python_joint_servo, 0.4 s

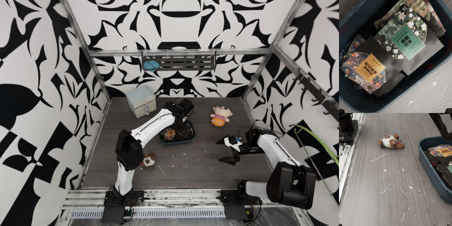R joints -13 75 48 -81 -66 -110, 183 -189 185, 7 91 -40, 100 -8 0, 87. L joints -44 113 109 -71 -6 -9, 326 18 175, 25 -9 -96, -55 -84 -7, 86. Camera -124 71 883, 63 -1 -78, -1 -100 0
right.servo_j([-0.225, 1.306, 0.840, -1.419, -1.143, -1.918])
right.gripper.move(0.087)
left.servo_j([-0.759, 1.979, 1.904, -1.231, -0.101, -0.150])
left.gripper.move(0.086)

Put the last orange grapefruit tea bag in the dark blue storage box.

right.gripper.move(0.088)
left.servo_j([-0.893, 1.912, 1.905, -1.230, -0.374, -0.946])
left.gripper.move(0.088)
